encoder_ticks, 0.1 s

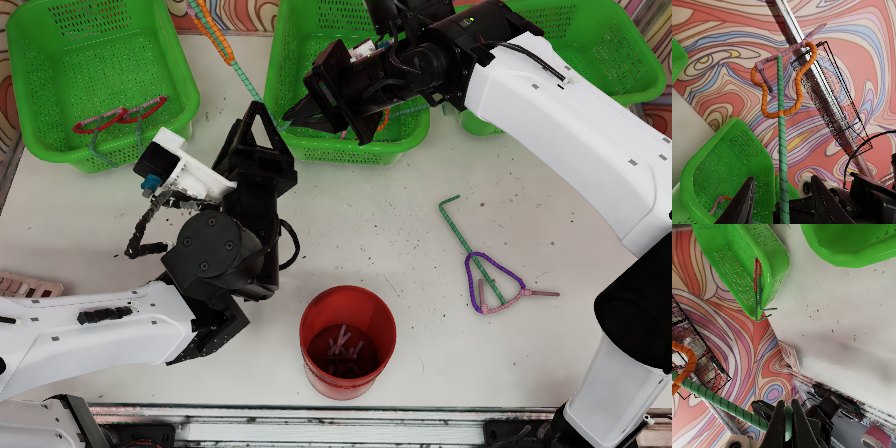R joints 33 110 105 -46 -37 73, 359 45 238, 11 78 -62, -40 -54 -74, 5. L joints -53 88 34 70 -54 -46, 331 95 260, 99 5 15, -10 -52 85, 38. Camera -16 15 690, 45 -3 -89, -1 -100 3
2426,3301,3238,1529,1633,2880,5,1447,3051,2432,2848,1433,1527,38

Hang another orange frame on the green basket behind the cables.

2426,3301,3238,1529,1633,2880,3,1458,3067,2440,2858,1445,1521,38
